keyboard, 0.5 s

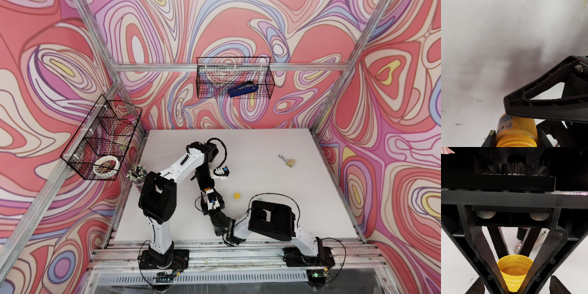R -62 804 382, -35 1 94, 94 -2 35, 59. L -68 790 388, 8 97 -23, 34 -24 -91, 32. Camera 892, 0 77 64, 100 0 0

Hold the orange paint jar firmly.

R> a2 L> x12
